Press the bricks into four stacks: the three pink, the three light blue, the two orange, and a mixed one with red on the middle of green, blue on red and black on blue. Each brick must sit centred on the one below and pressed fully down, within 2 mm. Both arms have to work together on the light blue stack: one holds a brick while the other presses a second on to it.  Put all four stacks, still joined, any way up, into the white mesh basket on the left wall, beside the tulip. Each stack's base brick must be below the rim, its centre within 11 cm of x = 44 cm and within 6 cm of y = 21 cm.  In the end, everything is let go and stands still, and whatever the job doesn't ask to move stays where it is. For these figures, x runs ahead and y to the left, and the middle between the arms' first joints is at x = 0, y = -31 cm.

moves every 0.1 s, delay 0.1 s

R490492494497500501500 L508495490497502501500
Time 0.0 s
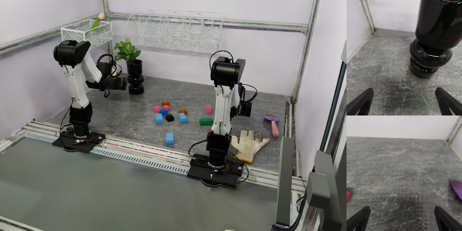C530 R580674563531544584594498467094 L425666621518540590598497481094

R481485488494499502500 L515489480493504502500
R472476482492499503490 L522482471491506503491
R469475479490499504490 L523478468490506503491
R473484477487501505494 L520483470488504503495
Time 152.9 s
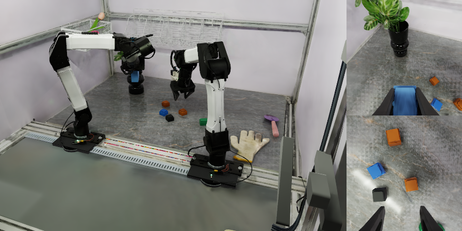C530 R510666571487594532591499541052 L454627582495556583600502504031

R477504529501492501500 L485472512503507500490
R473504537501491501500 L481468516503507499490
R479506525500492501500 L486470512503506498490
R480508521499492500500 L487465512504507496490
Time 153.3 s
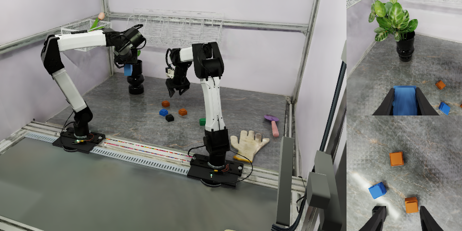C530 R504667583484593534589499545052 L446621587496555583600505502031

R480508521498492500500 L488461513504508496490
R476506530499491500500 L482458516505508496490
R480508520498492500500 L488463512505507495490
R484514512497493500500 L489462511506509496490
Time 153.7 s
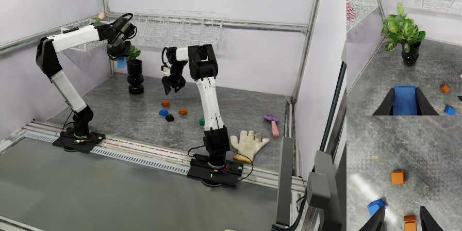C530 R499668593482592535587498550052 L439613592497555583600505500031

R486518508496493500500 L489461513505509496490
R484519513498493500500 L484457517506509496490
R486517509498494500500 L489461512506508495490
R490518503498495500500 L491463510506510496490
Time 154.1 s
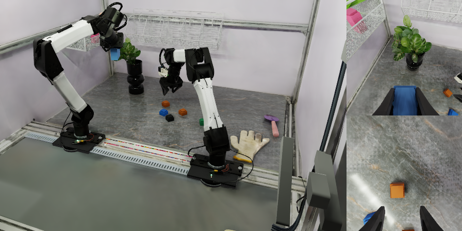C530 R496672598481592534585499553052 L431605597499555584600504498031

R492517500498496500500 L490462511506510497490
R492519500499497500500 L484456514507510497490
R493519500499497500500 L490463512506509497490
R493517499498497500500 L493466512505511498490
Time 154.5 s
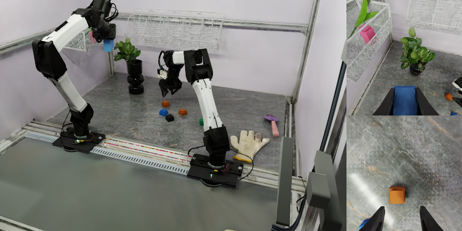C530 R495675599480592533584499554052 L423596601502553585600502496031

R494514498498497500500 L493467513505511499490
R494512497498497500500 L487462516506511499490
R494510498499497500500 L492466511506510499490
R494509497499497500500 L493465510506511499490
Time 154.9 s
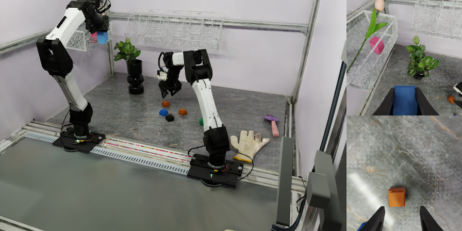C530 R495676599480592533584499554052 L416588606504553585600502494031

R495509497498498500500 L494467510506511499490
R497508497 L492466512506510499490
R499505498 L494469510506509499490
L499473507506510499490
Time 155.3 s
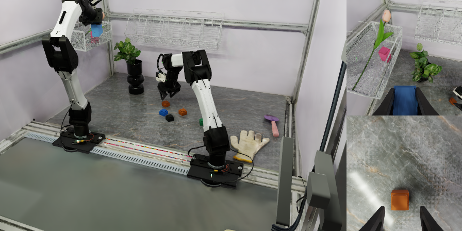C530 R493679599480593531583499556052 L410581610508552585600501491031

R501498500 L501476505506509499490
R501497500 L501478504506508499490
R501497500 L502478504507507500490
R501497500 L502479505507507500490
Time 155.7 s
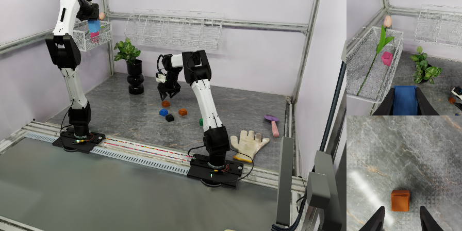C530 R493679599480593531583500556052 L407577612511552585599500487031

R501497500 L502480504507506500490
R501497500 L501479505507506500490
R501497500 L502480505507506500490
R500497501 L503481504507505500490
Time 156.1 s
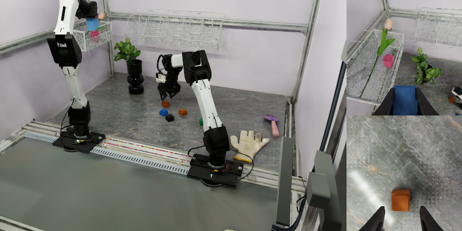C530 R493679598480593530583500556052 L405575613513551585599500485031

R500497501 L505484502506505500490
R500497501 L506485501507505500490
R500497501 L505484501507504500490
R500497501 L505485502507504500490
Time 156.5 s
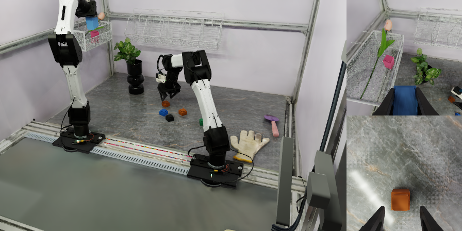C530 R493680598480593530583500556052 L405574614514552584599499484031

R500497501 L505485502507504500490
R500497501 L504485502507503500490
R500497501 L503486502507502500490
R500497501 L501488501505501500490
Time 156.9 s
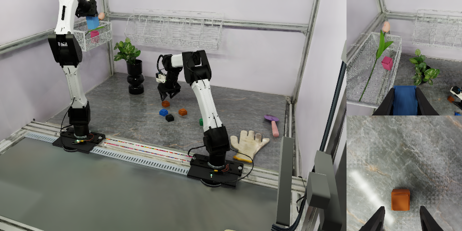C530 R493680598480593530583500556052 L406573614516550585598500482031

R500498501 L501491500504500500490
R500497501 L500495498
R500498501
R500498501
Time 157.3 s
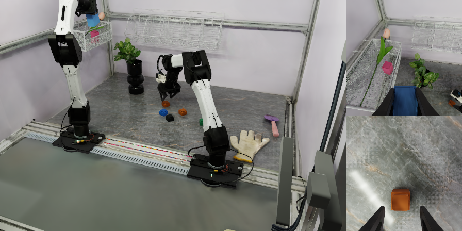C530 R493680598480593530583500556052 L406570615517546587598500481031

R500498501 L500503499
R500498501 L500505501
R500498501 L500505501
R500498501 L500505501
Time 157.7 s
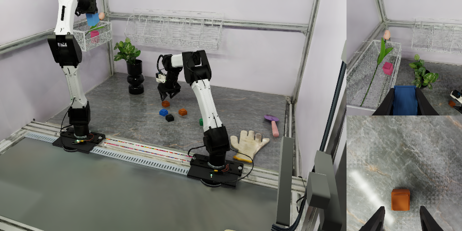C530 R493680598480593530583500556052 L406570614517545588598501481031

R500498501 L499504501
R500498501 L499503501
R500498501 L499502500
R500498501
R499507502 L492500508501501499490
R498516504 L485499517503502499490
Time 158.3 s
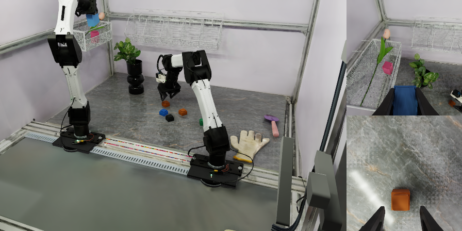C530 R493680598480593530583500556052 L406570614517546587598500481031

R498523503 L476497527506504499490
R498531501 L475496535509506499490
R500532497 L476494539511509499490
R500529496497500499500 L478490539512511499490
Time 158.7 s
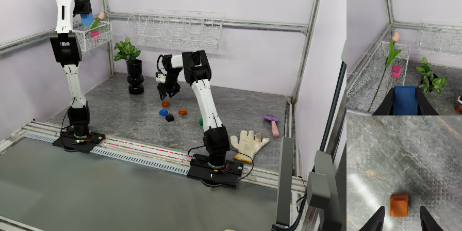C530 R492680600478592534583499556052 L397571621515543589599499483031

R500526495496500499500 L484487532512510499490
R501525494496500498500 L486492531510511500490
R501525494495500498500 L486495530509511501490
R501525493495500498500 L489496525508510501490
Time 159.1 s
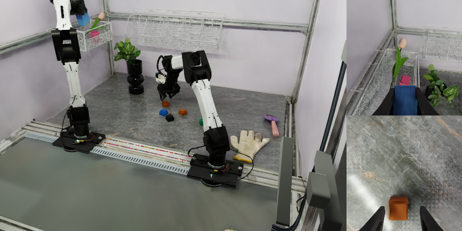C530 R492681601478591535583498556052 L389572631521537591598497479031

R501523493495500498500 L495510520501509503490
R501519494496500499500 L503521513496509504490
R500510497 L506522508494509505490
R499502500 L507532506490508505490
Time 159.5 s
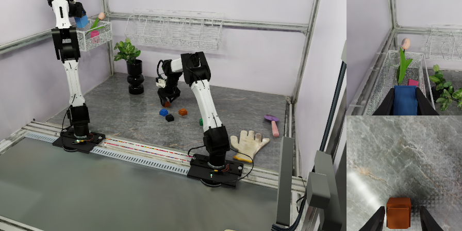C530 R493687599480593531583499556052 L385577638525538589596499474031

R498497501 L507539506488507505490
R499497501 L507532504490505504490
R499497501501500500462 L506534504490504504490
R499498500500500500462 L503538505489502504490
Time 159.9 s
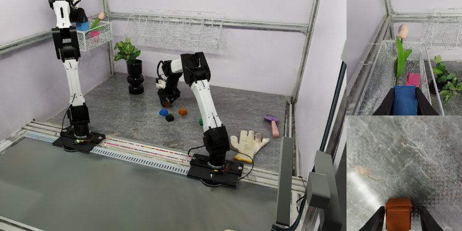C530 R493688599480593531583499556043 L386586639527547584595500469031

R499498500500500500479 L502541506488502504490
R500499499500500500486 L502540506488501503490
R500499499500500500486 L501535506490501503490
R500499500500500500486 L501530504491501502490
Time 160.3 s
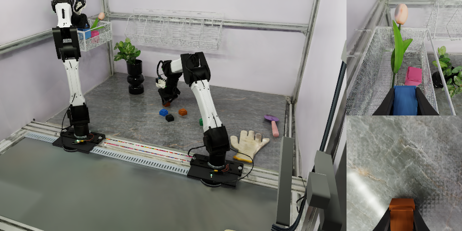C530 R493687599479593531583499556029 L387595641526555579595501468031

R501487499 L501521503494501502490
R502475498 L501515502496501501490
R510466490 L501511501497502500490
R517458483 L501508501498502500490
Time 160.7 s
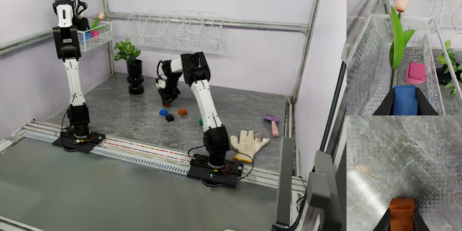C530 R493687598480593530583500556029 L387600641525559576595501469031

R519459482 L502506502
R525466477 L502506502
R531476476 L501505501
R534488473 L501505501
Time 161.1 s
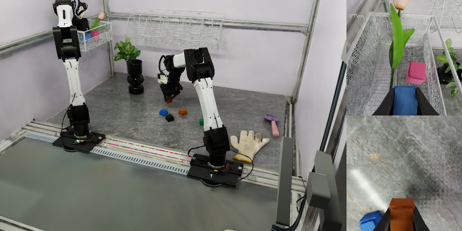C530 R497679591480593529583500556029 L387600641525560576595501468031

R531488477 L502504501
R525485484505499501490 L502502500
R521483487506499501490 L502500499
R514483495506499502490 L502499499
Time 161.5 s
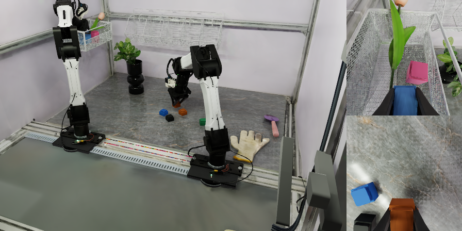C530 R506679581481595526584501555029 L387602642525561575595501468031

R513486497505499502490
R512489497505499501490
R513492494504499501490
R512490495504499501490
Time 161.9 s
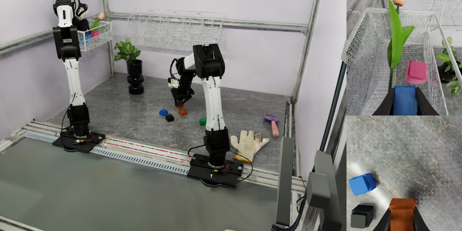C530 R510679578481594527584501555029 L387602641526561575594500467031

R510488498505498501490
R509490501505498501490
R509492501505499501490
R509495501504499501490
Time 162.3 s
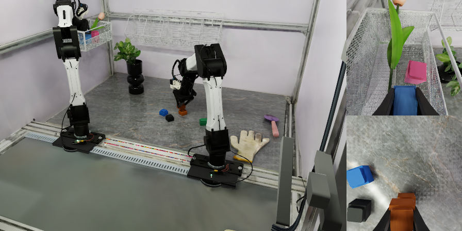C530 R512679576481594528583501555029 L387602641526561575594500467031

R509494501504499501490
R507491502504499501490
R505489503505499501490
R503488504505499501490
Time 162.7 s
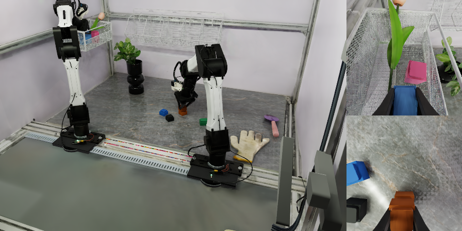C530 R514681575481594527583501555029 L387602641526561575594500467031

R503488503504499501490
R503488503504499501490
R503488503504499501490
R503489503503499501490
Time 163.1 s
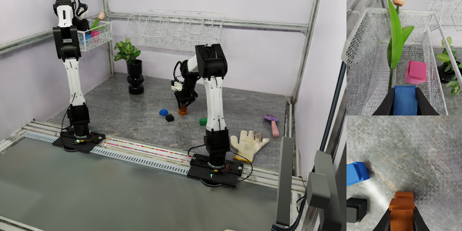C530 R514680576481594529583500555029 L387602641526561575594500467031

R503493502
hold
hold
hold
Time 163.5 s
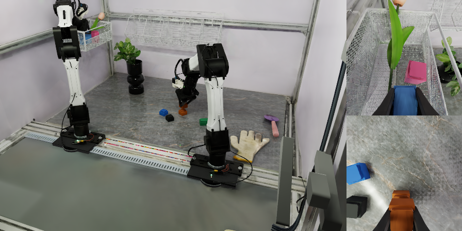C530 R515678576480593531583499556029 L387601641526561575594500467031

hold
hold
R498502497 L500500500500500500514
R496502495500499500490 L500500500500500500511
R497502495 L500494498500500500509
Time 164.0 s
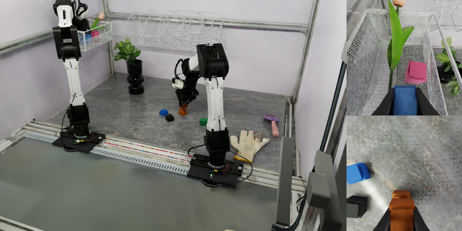C530 R514678576480593531583500556029 L387601641526561575594500467037

R498501497 L499489497
R498499499 L499476496504499499500
R498498500 L499470495507498496500
R498498500 L502467489509497495500
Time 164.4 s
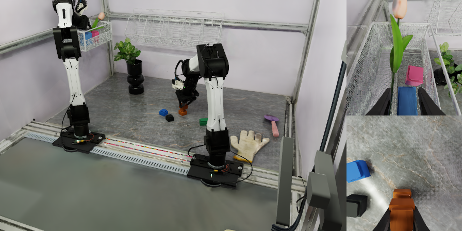C530 R515679575480593530583500556029 L387595641526557578594502467042

R498499500 L506462483510496494500
R498499500 L506458479512496496500
R498500499 L511466468508496498500
R498500499 L515479462503496499500
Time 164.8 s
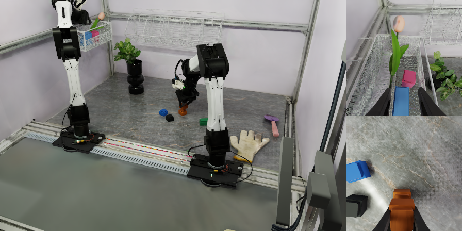C530 R515678575480593531583500556029 L389587638526550582595500469042

R498500499 L517493458498495500500
L511500468497495500500
L510505466495494501500
L509507464493493501500
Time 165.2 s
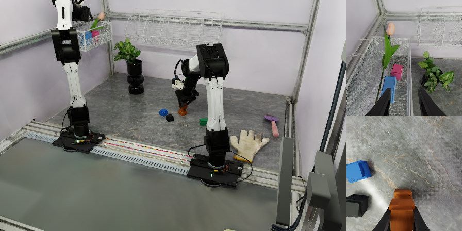C530 R514678575479593531582500557029 L395581626525548584596501471042

L512509459492492501500
L509506465493493501500
L508508464494493502500
L509512464493494502500
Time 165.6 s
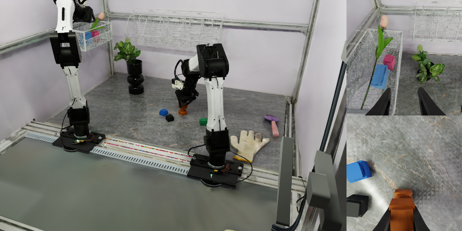C530 R514678575479593531582500557029 L400581616523552583596500473042

L513517460491494502500
L508513468493494501500
L508518470494496502500
L510525471493498502500
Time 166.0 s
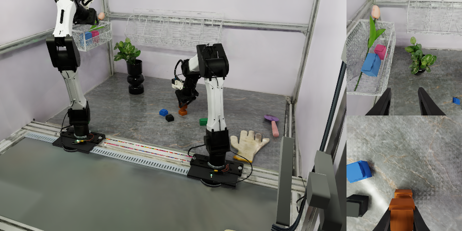C530 R514678575479593531582500557029 L407582606522556580596500473042

L516532469492500502500
L512522476495499502500
L510524480497500502500
L511528484497502502500
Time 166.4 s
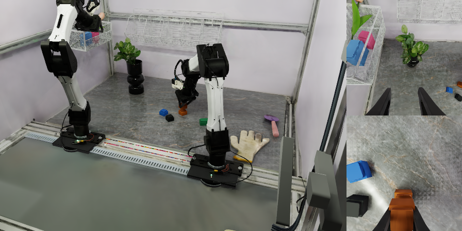C530 R514678575479593531582500557029 L413589597525561575595500469042

L516536484497504502500
L512524490499503502500
L512522491501503502505
L513522491502504501505
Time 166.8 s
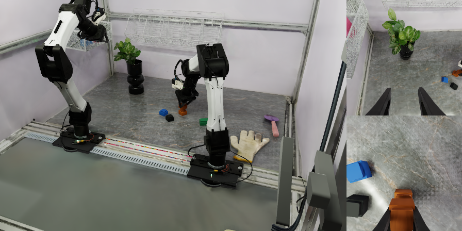C530 R514678575479593531582500557029 L420599591530565569592499461042

L517531488501506502500
L512523491501504501500
L512521493502504501500
L515524493502504501500
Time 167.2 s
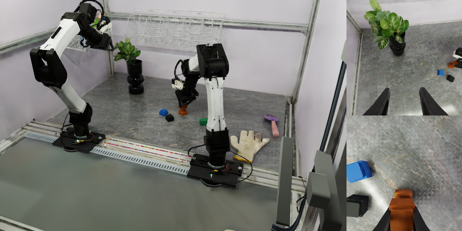C530 R514678575479593531582500557029 L426608586536567565588499452046

L519531489501506502500
L514523492502504501500
L512522495502503501500
L514524494502503501500
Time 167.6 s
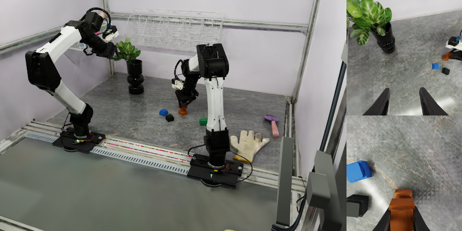C530 R514678575479593531582500557029 L433617581542568559582498443046

L518531491501505502500
L513524493501503501500
L512523495502502501505
L514524494503503501505
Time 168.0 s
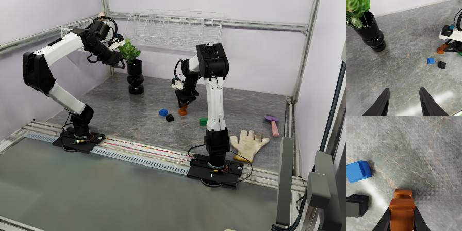C530 R514678575479593531582500557030 L440625577546570554577498436047

L518530491502505501500
L512521495502503501500
L509518499503501500500
L508515500503500500500
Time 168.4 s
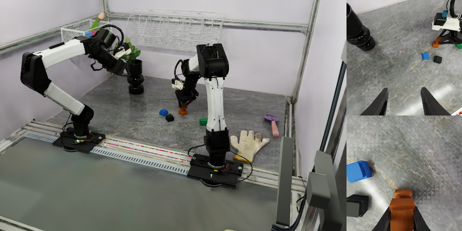C530 R514678575479593531582500557030 L446633572550572548570499429050

L509519498502501500500
L508517497502501500500
L504511501
L502509502503499500500
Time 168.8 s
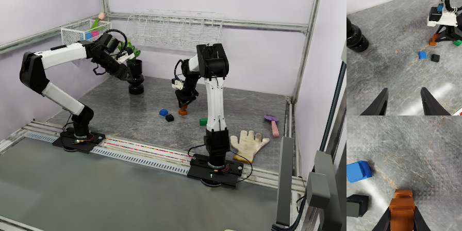C530 R514678575479593531582500557030 L449638570552572546567499426050

L501508502503498500500
L501510501502499501500
L501511500
L501511501502499501500
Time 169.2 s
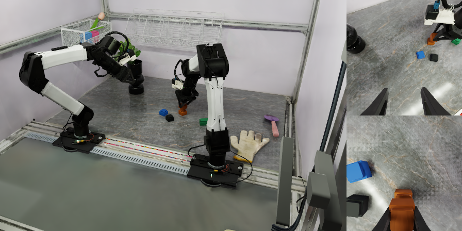C530 R514678575479593531582500557030 L451640569553572545565499424050

L501512501
L500511502
L499508503
L497506504501497501500
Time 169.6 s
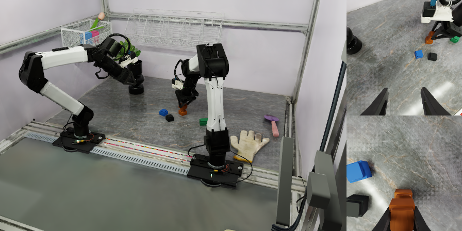C530 R514678575479593531582500557030 L453642568554572544564499423050

L496506505501497501500
L496506504501497501500
L496506504501497501500
L497505503
